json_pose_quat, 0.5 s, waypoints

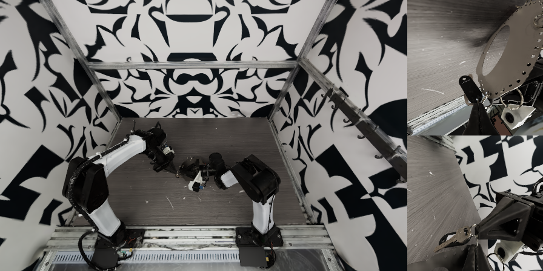R 263 43 115, -3 100 -9, 34 10 94, 2. L 263 82 124, -28 -57 -78, 18 -83 54, 1. Camera -54 -53 802, 63 -1 -78, -1 -100 1
{"right": {"position": [0.263, 0.043, 0.115], "rotation": [0.126, -0.116, -0.729, -0.662], "gripper": 0.002}, "left": {"position": [0.263, 0.082, 0.124], "rotation": [0.292, 0.942, 0.045, -0.160], "gripper": 0.001}}

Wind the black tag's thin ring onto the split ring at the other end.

{"right": {"gripper": 0.000}, "left": {"position": [0.263, 0.081, 0.125], "rotation": [0.299, 0.940, 0.044, -0.159], "gripper": 0.000}}
